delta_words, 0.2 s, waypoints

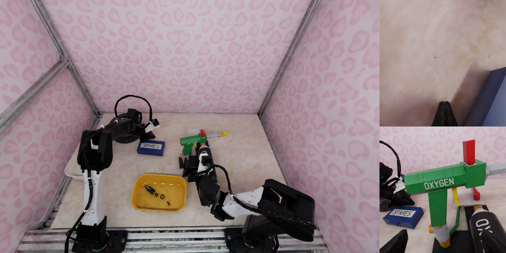R 46 661 385, -23 7 97, 96 20 21, 88. L -198 799 620, 56 78 29, 43 3 -90, 2. Camera 828, 2 75 66, 100 -3 0

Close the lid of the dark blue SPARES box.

R right 0 open 1 L right 6 up 5 near 10 tipaway 1 cw 1 tipright 3 close 1
